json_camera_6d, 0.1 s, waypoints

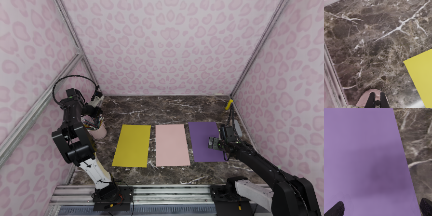R 349 223 842, 9 17 98, 98 15 -11, 88. L -389 25 855, 24 14 96, 90 33 -28, 6. Camera 847, 1 -65 -76
{"right": {"position": [0.349, 0.223, 0.842], "rotation": [0.162, -0.974, 0.159, 0.983, 0.145, -0.113], "gripper": 0.088}, "left": {"position": [-0.389, 0.025, 0.855], "rotation": [0.356, -0.934, 0.046, 0.903, 0.330, -0.276], "gripper": 0.006}}

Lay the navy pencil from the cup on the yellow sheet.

{"right": {"position": [0.348, 0.223, 0.841], "rotation": [0.161, -0.975, 0.156, 0.983, 0.145, -0.111], "gripper": 0.088}, "left": {"position": [-0.384, 0.007, 0.846], "rotation": [0.365, -0.930, 0.039, 0.897, 0.341, -0.283], "gripper": 0.000}}
